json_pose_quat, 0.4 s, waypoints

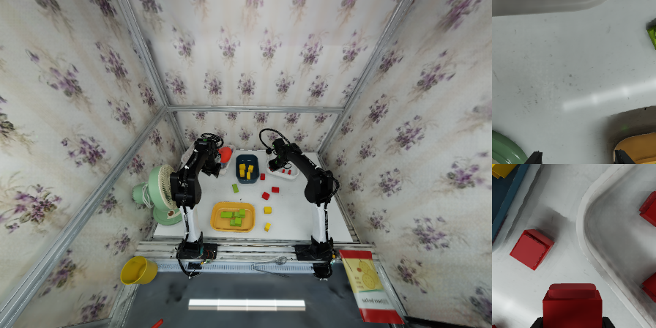R 461 -123 125, 26 16 -95, 52 -85 0, 31. L 374 256 155, 0 -1 -100, -28 -96 1, 43. Camera -148 66 854, 66 -1 -75, 1 -100 2
{"right": {"position": [0.461, -0.123, 0.125], "rotation": [0.040, -0.951, -0.266, -0.150], "gripper": 0.031}, "left": {"position": [0.374, 0.256, 0.155], "rotation": [0.004, 0.990, -0.141, -0.002], "gripper": 0.043}}

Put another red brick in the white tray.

{"right": {"position": [0.525, -0.206, 0.122], "rotation": [-0.012, -0.986, 0.002, -0.168], "gripper": 0.000}, "left": {"rotation": [0.005, 0.990, -0.141, -0.001]}}
